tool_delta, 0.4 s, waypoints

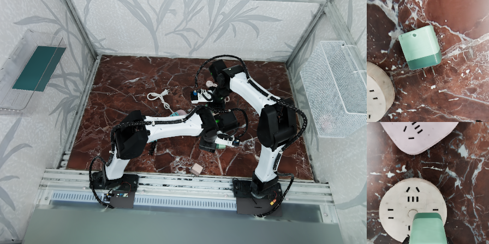R 126 802 501, -27 96 3, -2 -3 100, 26. L 126 826 353, 16 96 21, -26 25 -93, 75. Camera 922, 1 88 47, 100 -1 0

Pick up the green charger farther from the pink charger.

R493502510502497501474 L518494529479523459501
